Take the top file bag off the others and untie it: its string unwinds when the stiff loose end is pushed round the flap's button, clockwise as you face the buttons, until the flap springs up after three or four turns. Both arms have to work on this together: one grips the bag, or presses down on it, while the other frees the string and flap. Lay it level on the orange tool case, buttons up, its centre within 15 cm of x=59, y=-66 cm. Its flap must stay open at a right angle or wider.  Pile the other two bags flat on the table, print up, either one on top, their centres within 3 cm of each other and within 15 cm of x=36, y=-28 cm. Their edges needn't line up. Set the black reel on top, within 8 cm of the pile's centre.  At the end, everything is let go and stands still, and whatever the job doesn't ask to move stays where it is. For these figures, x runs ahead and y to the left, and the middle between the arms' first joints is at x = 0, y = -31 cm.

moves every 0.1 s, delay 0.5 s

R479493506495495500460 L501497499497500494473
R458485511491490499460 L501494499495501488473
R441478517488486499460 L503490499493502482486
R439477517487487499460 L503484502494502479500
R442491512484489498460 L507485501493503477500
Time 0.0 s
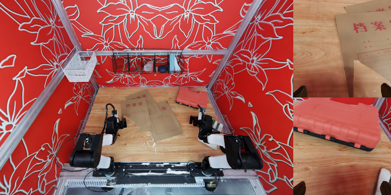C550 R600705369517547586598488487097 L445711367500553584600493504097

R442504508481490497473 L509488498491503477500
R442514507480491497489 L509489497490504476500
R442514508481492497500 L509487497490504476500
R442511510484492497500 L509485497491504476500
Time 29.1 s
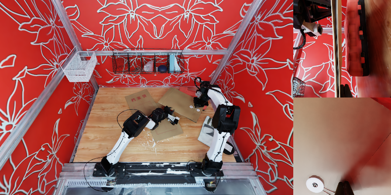C550 R600700387495599512599506492000 L559701386583502556500600497003

R518497479490501489500
R514497476489500491500
R510497474488500494500 L499501501
R506497474488500496500 L499501502
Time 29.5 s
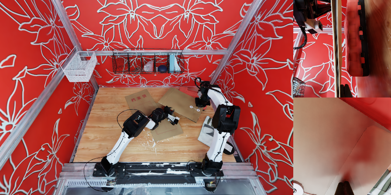C550 R606701386508599511599493490000 L559701386583502556500600497003

R501497474488500499500 L499501502
R497498474488500502500 L499501501
R493498476489500505500
R488498478490500508500
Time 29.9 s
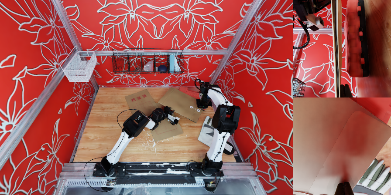C550 R610701382516599503598484490000 L559701386583502556500600497003

R484498482492500511500 L500504500
R481498485494501513500 L501504499
R478497490496501514500 L501504499
R477497493497501515500 L501504499
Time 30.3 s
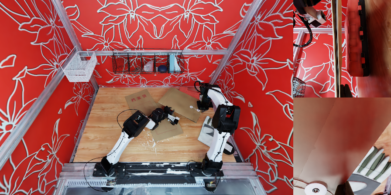C550 R610700375517598493598483492000 L559701386583501556501600498003

R474497497499502517500 L501504499
R471496502501502519500 L501503498
R471496507503502519500 L502502498
R470496511505501519500 L503501497
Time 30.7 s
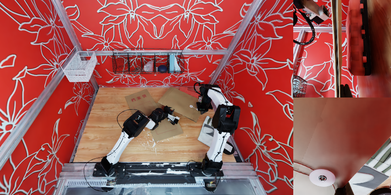C550 R606700371508599486599491492000 L559700387582500557501600498003

R470495516508500518500 L503499496
R476495521510500514500 L503499497
R482496524511499510500 L502499498
R486496525512499508500
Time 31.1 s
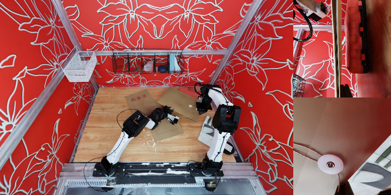C550 R602700370498599486599501489000 L558701388581502558500600497003

R491496526512499505500
R495496527513499502500
R500497527512499499500
R503497526512499497500
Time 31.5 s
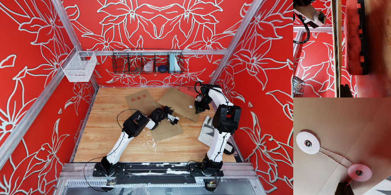C550 R596700373483598491598516488000 L558701387582502557500600497003

R507498524511499494500
R512498523510499491500
R517499519508500488500
R520499517507501486500
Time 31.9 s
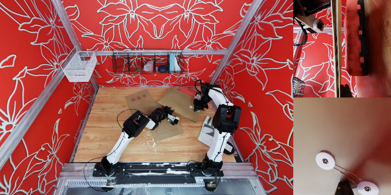C550 R595700379480598501597520489000 L559701386582502557500600497003

R522499513505501484500
R523498510504501483500
R524498505502501483500
R524498501500501483500
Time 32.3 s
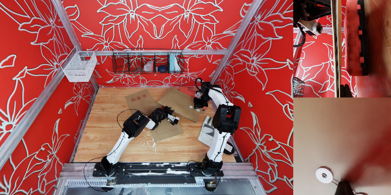C550 R597700385484598510598517491000 L559701386582502557500600497003

R523498496498501484500
R521498492496501485500
R519498487493501486500 L499496501
R517498483491500488500 L500497501
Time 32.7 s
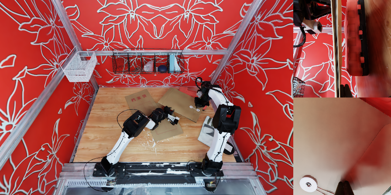C550 R602700387496599512599505490000 L559701386582502557500600497003

R513498479490500490500
R510498478489499492500
R502491472487499497500
R495484466484499501500
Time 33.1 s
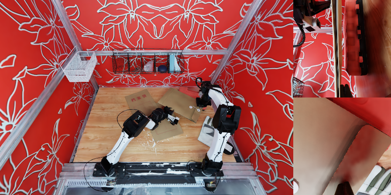C550 R608700386510599511599492488000 L559702386582503557499600497003

R483480471487499501500
R472478479491499500500
R461482488497499499500
R458483495501499497500
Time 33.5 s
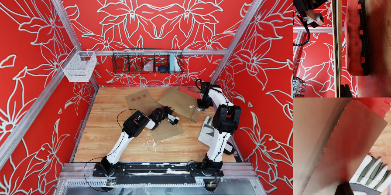C550 R611700380517599501598484489000 L559701386582501557500600498003

R461484500505501495500
R468486502505502495500
R478489503505503494500
R487496504504503491500 L500502500
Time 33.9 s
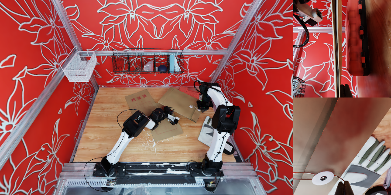C550 R606697373516598490598483492000 L559701386582501557500600498003

R493500505503503489500 L500502500
R495503505503502488500 L500502500
R498504505502502490500 L499502500
R501508505501501490500
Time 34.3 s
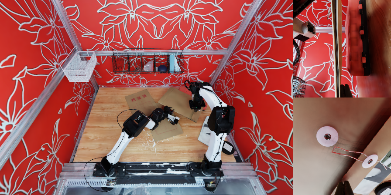C550 R592694373518598493598482495000 L559701387582501557501600498003

R503511505500501490500
R503514505499501490500
R502517504497501489500
R503519503497500489500
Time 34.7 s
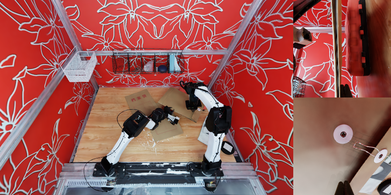C550 R587694373525597495597475493000 L559701387582501557500600497003

R503516503497500491500
R504511502498500493500
R504508502499500495500
R504508502498500495500
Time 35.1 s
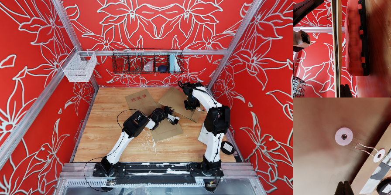C550 R587694374530595497595470491000 L559701387582501557500600497003

R504508502498500495500
R504508502498500495500
R503507502498500496500
R501503501
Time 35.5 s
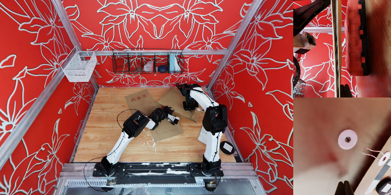C550 R587697374535594496593465491000 L559701387582501557500600497003

hold
R500497501
R500497501
R500498501
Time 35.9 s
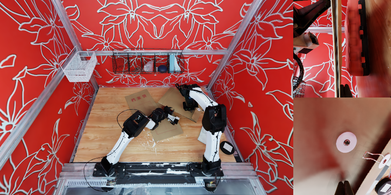C550 R587698374537593494592463491000 L559701387582501557500600497003

hold
hold
hold
hold
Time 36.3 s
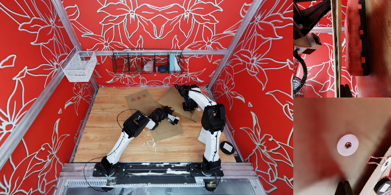C550 R588699375539592494592461492000 L559701387582501557500600497003

hold
hold
hold
hold
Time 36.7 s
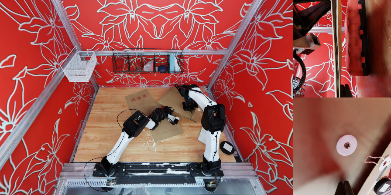C550 R588699375539592494592461492000 L559701387582501557500600497003

R504500497
R507501494500499501500
R510500491
R512497490
R514488493503499501500
R514483494504500502500 L501497501
R514481493504499501500 L501497501
R515481490 L501497501
R518483487 L500497501
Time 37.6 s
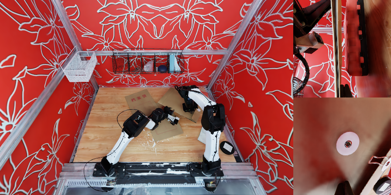C550 R588701373539591492591460493000 L559702386583502556499600497003

R520483485 L500497501
R522486483 L500497501
R521489484 L500497501
R518491487 L500497501
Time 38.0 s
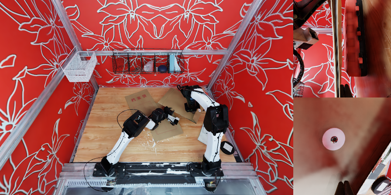C550 R591698372538592493592461492000 L559702386583503556499600497003

R514492492 L500498501
R511493494503499500500
R511494494503499500500
R512494494503499500500
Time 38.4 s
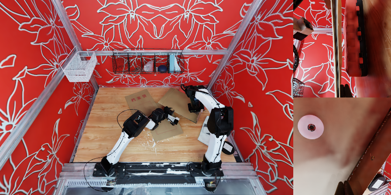C550 R596695368538592493592461492000 L559702386583502556499600497003

R512494494503499500500
R512493494503499500500
R510493495503499500500
R507493496504499500500
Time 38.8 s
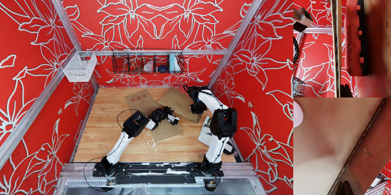C550 R599695365538592492592461493000 L559701386583502556500600497003

R505494497504499500500
R504494498503498500500
R504494499503499499500
R504494499503499499500
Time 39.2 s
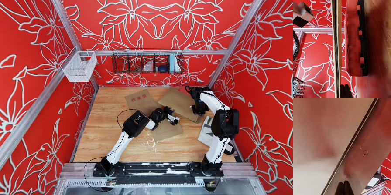C550 R602695363538592491592462493000 L559701386583502556500600497003

R504494499503499500500
R503496499
R502499500
hold
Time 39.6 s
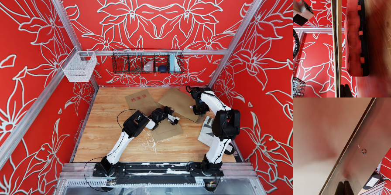C550 R602695363538592492592462493000 L559701386583501556500600497003

R499502500
hold
hold
R500484499
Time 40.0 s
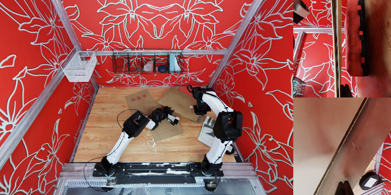C550 R604693363538592495592462492000 L559701386583501556500600497003

R500468499
R497460499504499504500 L510500513500492500498
R494462497507498508500 L521500527500484501498
R491474492508497512500 L528502538500477501498
R487480493509496515500 L530520539497474504498
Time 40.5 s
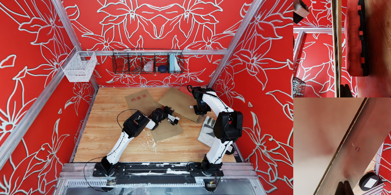C550 R604693363538592495592462493000 L559701386583501556500600497003

R485486496511495516500 L524543536492474508498
R483492498511494517500 L518555536491474511498
R482493501512494517500 L506557526491481511498
R481492504513494518500 L498554515493487510498
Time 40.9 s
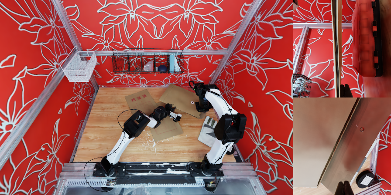C550 R604683363536593501593465492000 L563693392578495563505600502003

R481490506515494518500 L494551506494493509498
R481490506515494518500 L496545502496496507498
R484492507512495514500 L499537500497498506498
R487494509508496510500 L500531499498499505498
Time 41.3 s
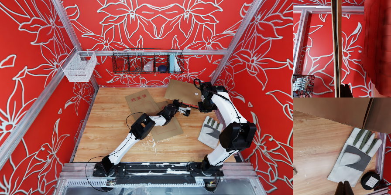C550 R601678360524597511597477492000 L574691403562493578507600504003

R489497510505497507500 L501526499498500505498
R492499509503498505500 L501525499499500504498
R493499507502498504500 L501525499499500504498
R494499506502498504500 L501526499499500504498
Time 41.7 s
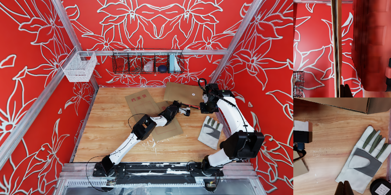C550 R599675358510597523599491493000 L573699405556499583502600500003

R495499506502499503500 L500524498499500504498
R497500505 L500515498499500503498
R498500503 L500508499
L500508499
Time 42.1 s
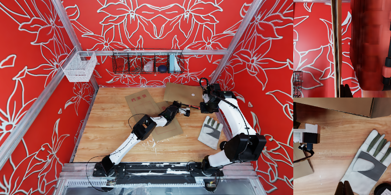C550 R597674359506596527600495495000 L573700406556499583502600499003

L500507499
L500507499
L500507499
L500507499
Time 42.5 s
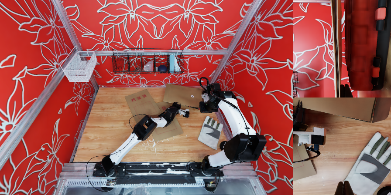C550 R596674360503596529600498496000 L573704406556501583501600499003

L500507499
L500507500
L499506500
L499506500
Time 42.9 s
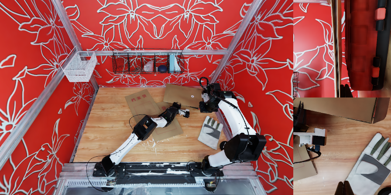C550 R596674360502596529600499496000 L573704405556501583500600499003

L499506500
L499506500
L499506500
L500506500
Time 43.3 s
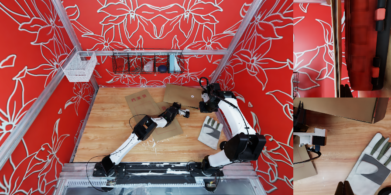C550 R596674360502596529600499496000 L573704405555501583500600499003

L500506500
L500506500
L499506500
L499505500
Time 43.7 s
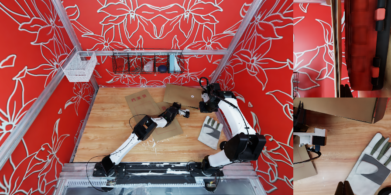C550 R596674360502596529600499496000 L573704405555501583500600499003

R508507518500503497500 L499503500
R516513537501507494500 L499500500
R522519553502510492500 L499497500
R527519559504512490500 L499495500
R529515559506513489500 L499495500
R531512559507514488500 L499495500
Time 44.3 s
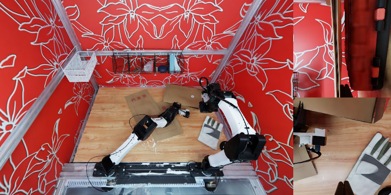C550 R596674361502596528600499496000 L573704405555501583500600499003

R532514557506514488500 L499494500
R532517554505514488500 L499494500
R530522535504510491500 L499494500
R527525518503507493500 L499494500
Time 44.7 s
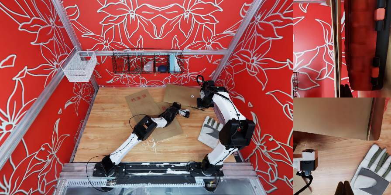C550 R600683376510596526599492489000 L573704405555501583500600499003

R528519503502505495500 L500495500
R529517498502503496500 L500496500
R530512497501502497500 L500497500
R530506495 L500497500
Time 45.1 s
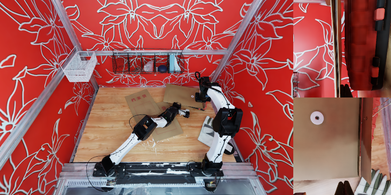C550 R607689394523593528596484477000 L573704405555501583500600499003

R526501497502499497500 L500497500
R523502496501498498500 L500498500
R521502495
R520500495 L499497501
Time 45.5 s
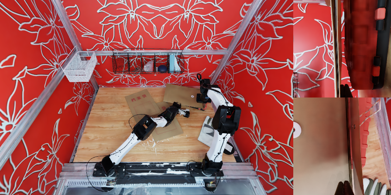C550 R614696396527592527594481471000 L573704405555502583499600498003

R512499496 L499494502
R505498497 L499494502
R497484500501497500500 L499495501
R492472500 L500495501
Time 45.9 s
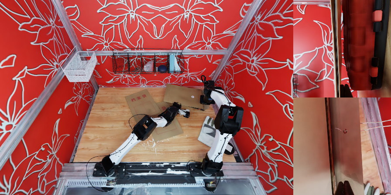C550 R622699394528592527593480470000 L573704405556504583497600497003

R484461497501496501500 L500495501
R478455493502495502500 L500495501
R464461480500492506500 L500495501
R455463469500489509500 L500495501
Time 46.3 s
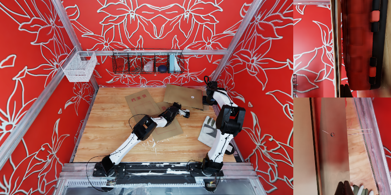C550 R626699394529592527593479470000 L573705405556504583497600497003

R451465464500487511500 L500495501
R450471460499486512500 L500495501
R449478459498485512500 L500495501
R449482459497485512500 L500495501
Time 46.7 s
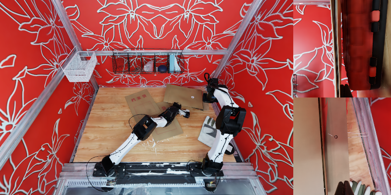C550 R623692394528592528594480472000 L573705405556504583497600497003

R463488469498488509500 L500495501
R478493480498492506500 L500495501
R490498488498495503500 L500496500
R494501491498497502500 L500496500
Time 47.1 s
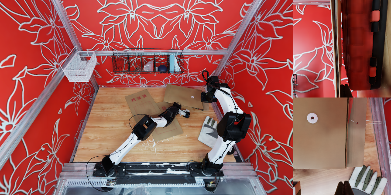C550 R610680386516593532598489482000 L573705405556504583497600497003

R496501492499497501500 L501496500
R496501493499497501500 L501496500
R497499494 L502496499
R498495497 L502496499
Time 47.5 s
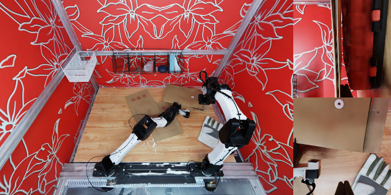C550 R600676379506594533600497491000 L573704405556504583497600497003

R498495498 L502496499
R499498499 L502496499
L502497499
L502497499
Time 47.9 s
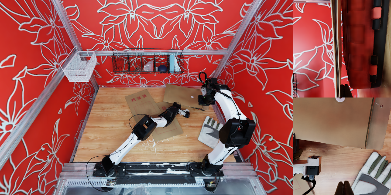C550 R600678377504595531600498492000 L573704405555504584497600497003

L501497500
L501497500
L501497500
L501497500
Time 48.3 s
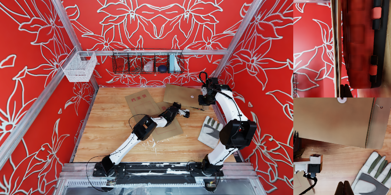C550 R599676377504595532600498494000 L573704405555504584497600497003

L501498500
hold
hold
hold
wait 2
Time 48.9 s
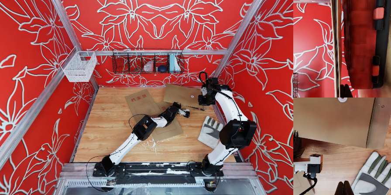C550 R599676377503595532600498494000 L573704405555503583498600498003

L500501500497500502540
L500501500494500504540
L500501500491500506540
L499499500490500507529
L499493500489500507521
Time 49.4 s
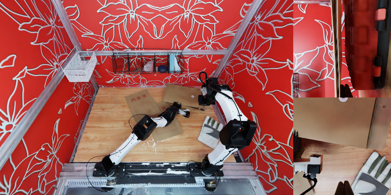C550 R599676377503595532600498494000 L573703405555503583498600498003

L500485499490500507507
L494479489492500505500
L486479480494500504500
L479484472494499504500
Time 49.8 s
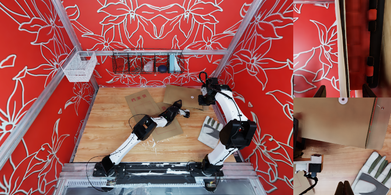C550 R599676377503595532600498494000 L573707405555508583495600494056

L478489468495499503500
L478489466495499502500
L477487465495499500500
L469472472489496496500
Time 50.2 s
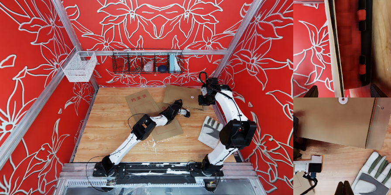C550 R599676377503595532600498494000 L572707404554519582489598485069

L463458479484494491500
L455448487477491485500
L450448491471489482500
L442471495465486476500
